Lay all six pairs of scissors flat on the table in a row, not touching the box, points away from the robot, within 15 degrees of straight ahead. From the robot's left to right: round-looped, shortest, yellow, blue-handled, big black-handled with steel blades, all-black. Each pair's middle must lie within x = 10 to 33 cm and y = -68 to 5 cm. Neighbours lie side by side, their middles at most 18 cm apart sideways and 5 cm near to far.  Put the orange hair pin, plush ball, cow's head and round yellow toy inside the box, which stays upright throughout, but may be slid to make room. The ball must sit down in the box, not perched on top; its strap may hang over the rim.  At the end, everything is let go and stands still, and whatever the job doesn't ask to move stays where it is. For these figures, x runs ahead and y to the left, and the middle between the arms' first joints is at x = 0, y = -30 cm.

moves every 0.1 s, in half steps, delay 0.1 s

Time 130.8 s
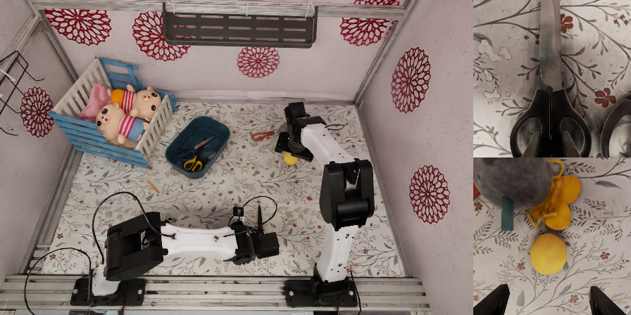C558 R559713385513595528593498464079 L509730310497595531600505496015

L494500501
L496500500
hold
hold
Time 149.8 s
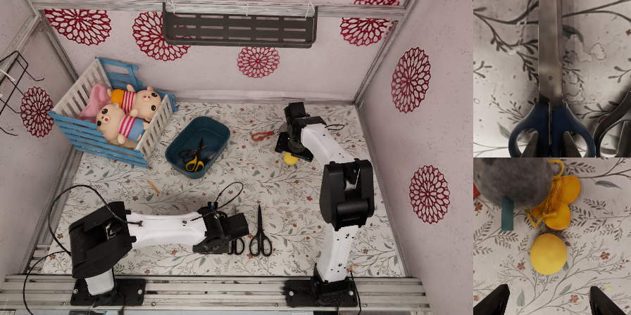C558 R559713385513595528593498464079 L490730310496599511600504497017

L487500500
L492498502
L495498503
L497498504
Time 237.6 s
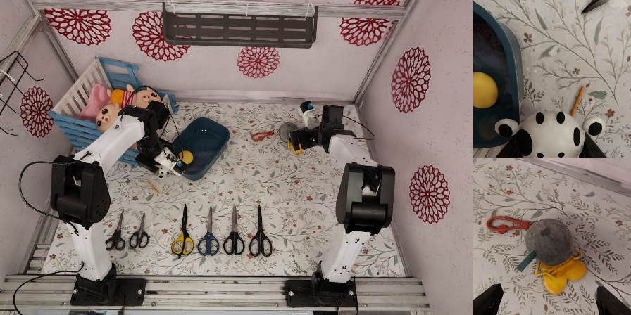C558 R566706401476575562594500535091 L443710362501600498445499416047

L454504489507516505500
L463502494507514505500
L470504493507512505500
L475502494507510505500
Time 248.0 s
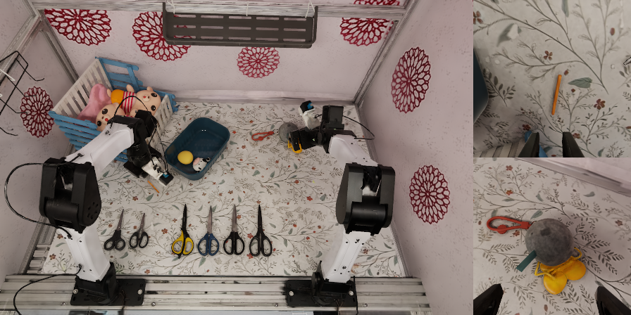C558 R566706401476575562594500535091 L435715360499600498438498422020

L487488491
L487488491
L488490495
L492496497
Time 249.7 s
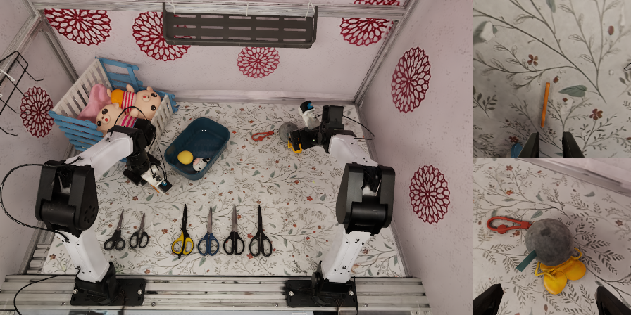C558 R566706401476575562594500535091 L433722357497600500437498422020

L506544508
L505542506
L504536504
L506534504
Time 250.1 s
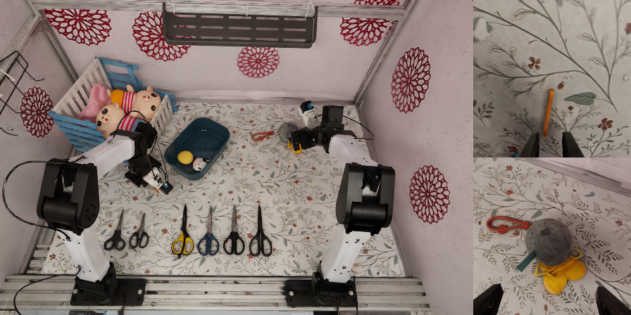C558 R566706401476575562594500535091 L433726357497600501437499422020

L505536502
L504538500
L504536500
L504530500
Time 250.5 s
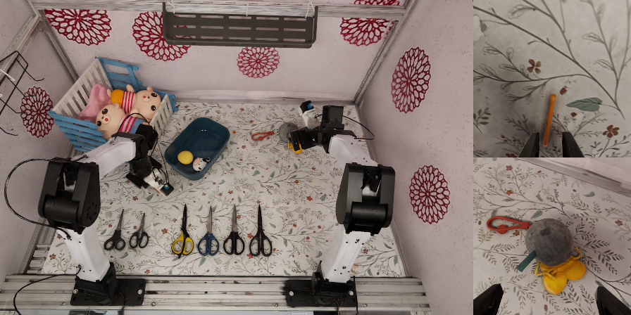C558 R566706401476575562594500535091 L433728358497600501437499422020

L504524503
L503522501
L504522498
L504520498
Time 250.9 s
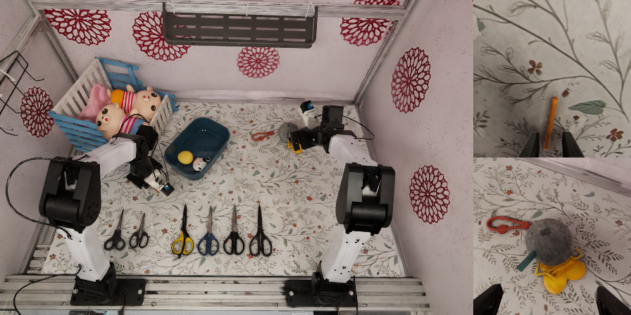C558 R566706401476575562594500535091 L433729358497600502437500422020

L504520498
L501518497
L502510499
hold
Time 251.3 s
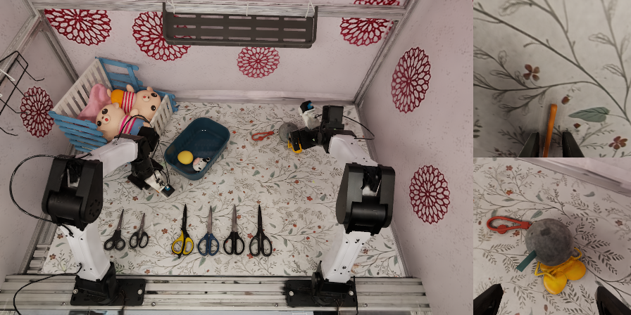C558 R566706401476575562594500535091 L433731358497600500437498422020

hold
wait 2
L502500499500500500495
L502500499500500500495
L502500499500500500492
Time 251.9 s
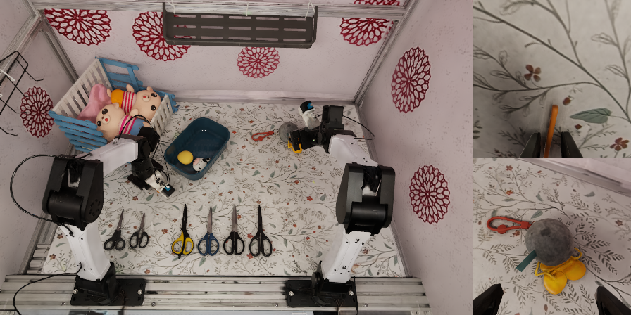C558 R566706401476575562594500535091 L433731358497600500438498422015

L502500499500500500493
L500500500500500500494
L500500500500500500495
L500500500500500500495
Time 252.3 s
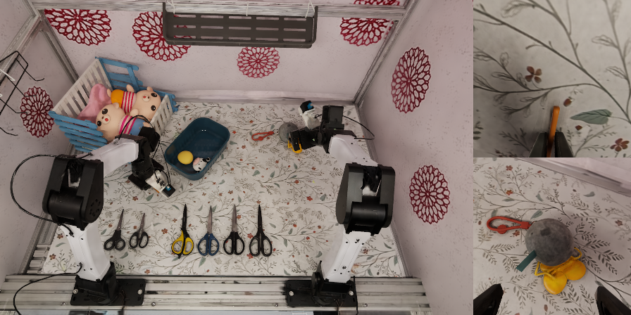C558 R566706401476575562594500535091 L433731358497600500438498422004

hold
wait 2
L500480500500500500506
L500460500
L507430505
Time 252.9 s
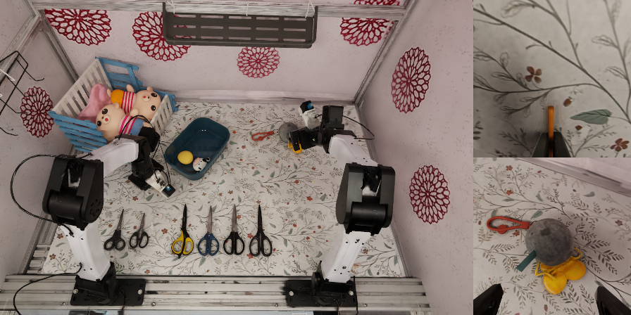C558 R566706401476575562594500535091 L433731357497600499438497422003

L513400513
L518392518
L516400510
L506430495
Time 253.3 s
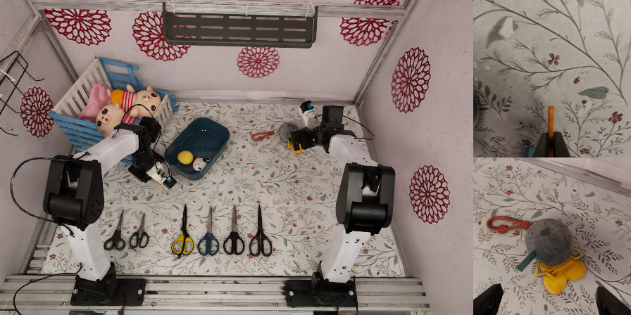C558 R566706401476575562594500535091 L436720362497600501437499422003

L501454488
L498468487
L499470494
L500470500
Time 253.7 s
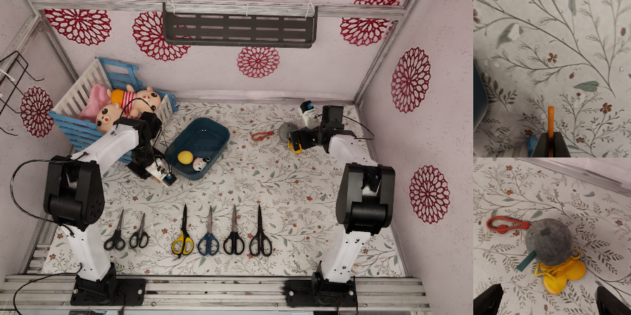C558 R566706401476575562594500535091 L436718360496600498438496422003

L501470502
L502472504
L502478504
L501490502
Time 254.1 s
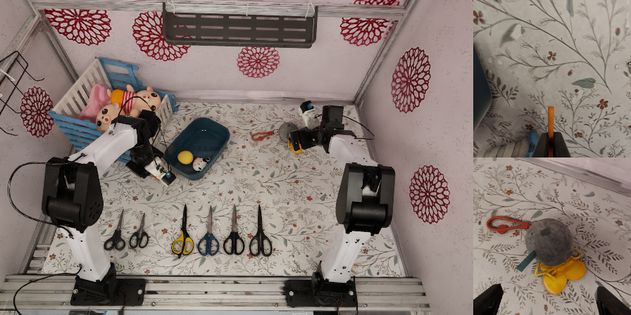C558 R566706401476575562594500535091 L436714361496600500438498422003

hold
hold
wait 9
L509486509501498497500
L520468517504494494500
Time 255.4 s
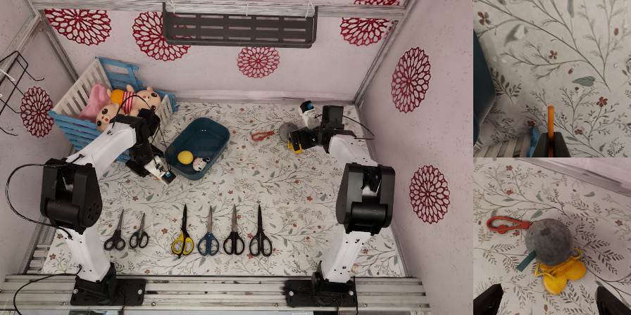C558 R566706401476575562594500535091 L436713361497600500438498422003

L537460535505490488500
L554464542506488486500
L560478540502488486500
L564494540499488485500
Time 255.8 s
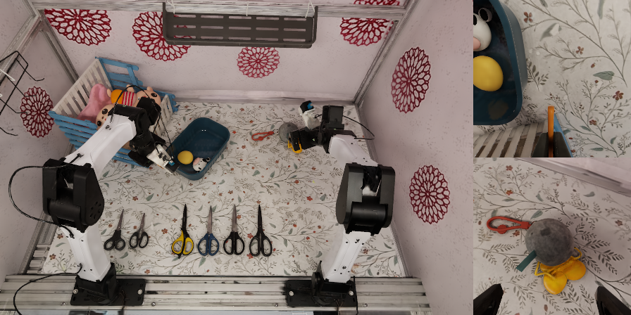C558 R566706401476575562594500535091 L443705369504600508442509419003

L567502545499486485500
L569508551501484484500
L574510555504484485500
L577510556505486484500
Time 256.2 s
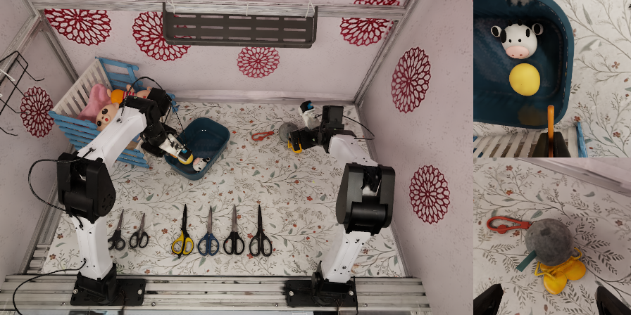C558 R566706401476575562594500535091 L453704377511599511448515416003

L577510560505486484500
L576522563505486484500
L573534562504484485500
L560538549501486488500
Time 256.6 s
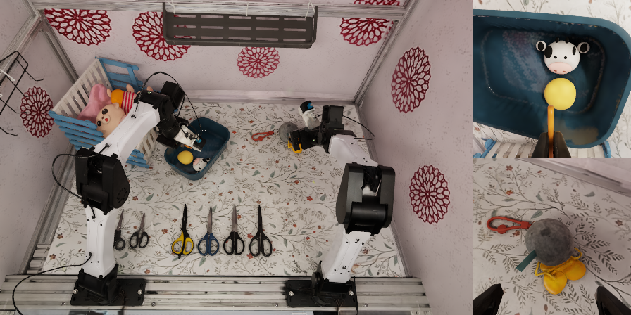C558 R566706401476575562594500535091 L464706387517597515454522414003

L545558536495490494500
L534570528491494500500
L523566520490498503500
L519568511488498504500
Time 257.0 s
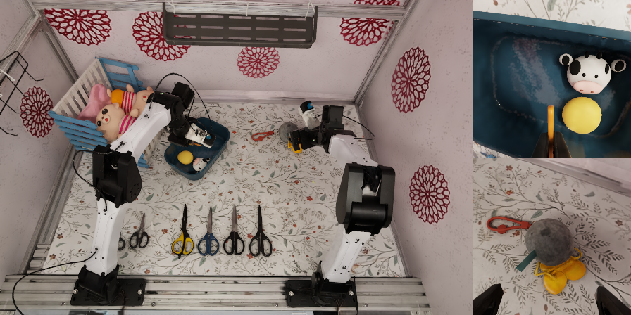C558 R566706401476575562594500535091 L470714392518597514458520411003

L513560503488500504500
L510544502492500502500
L510542502
L511540499
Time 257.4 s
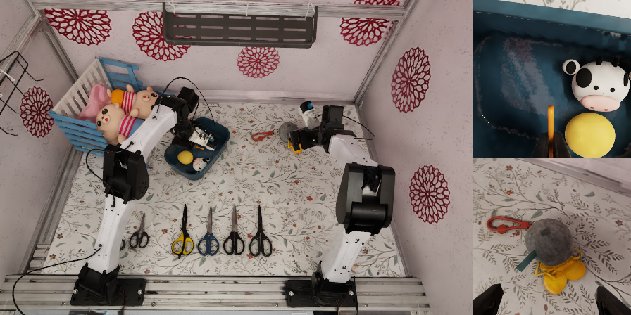C558 R566706401476575562594500535091 L471720393516598510458516411003

L512542501
L512542501
L512544501
L512546501
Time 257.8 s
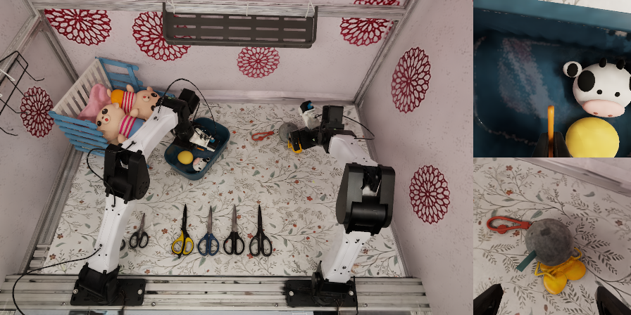C558 R566706401476575562594500535091 L471722393517598510458516411003

L512548501
L511550499
L511548499
L510542497
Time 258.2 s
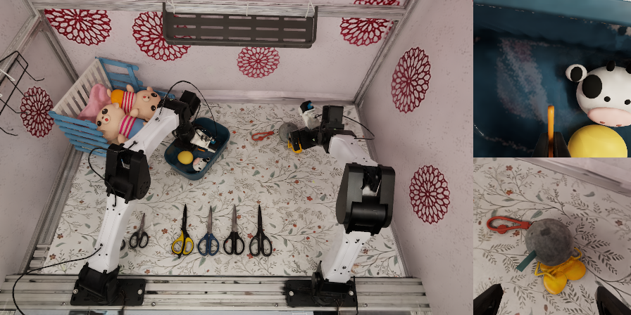C558 R566706401476575562594500535091 L471725394517598510458516411003

L508536498
L508530498
L508530498
L507528496
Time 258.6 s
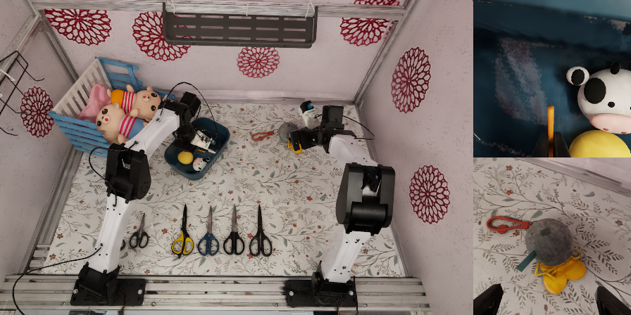C558 R566706401476575562594500535091 L472726394517598510458516411003

L507528496
L507526496
L505518497
L502508499
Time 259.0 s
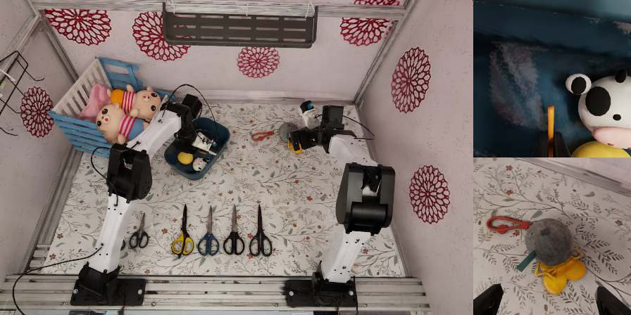C558 R566706401476575562594500535091 L473729393516598509458515411003

hold
hold
L498496501
L498496501
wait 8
L500498500500500500514
